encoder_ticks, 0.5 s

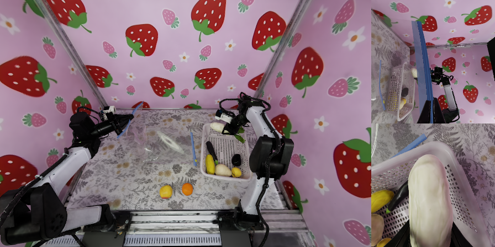R joints -6 114 103 -69 -23 -63, 423 -288 158, 20 35 -92, 85 -52 -1, 47. L joints 8 79 51 24 60 -84, 385 202 319, 59 -81 -3, -3 -6 100, 3. Camera -51 -55 796, 64 0 -77, -1 -100 0
1980,3347,3220,1259,1789,1333,47,2135,2943,2632,2326,2731,1096,3

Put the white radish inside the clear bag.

1980,3347,3220,1259,1789,1333,36,2166,2963,2593,2419,2782,1014,0
